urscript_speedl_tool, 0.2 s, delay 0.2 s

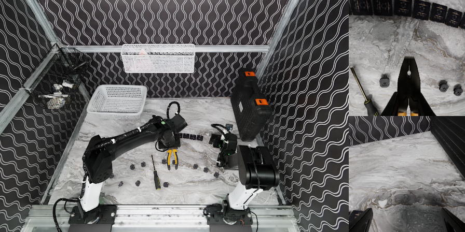R 264 819 517, 4 45 89, 98 14 -12, 93. L -14 760 414, 14 97 20, 99 -15 4, 26. Camera 879, 0 78 63, 100 0 0

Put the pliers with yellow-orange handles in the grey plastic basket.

speedl(in_tool([0.000, 0.000, 0.000, 0.00, 0.00, 0.00]), a=5) # right
rq_move(0) # right
speedl(in_tool([0.111, -0.076, -0.030, -0.13, 0.08, -0.24]), a=5) # left
rq_move(229) # left
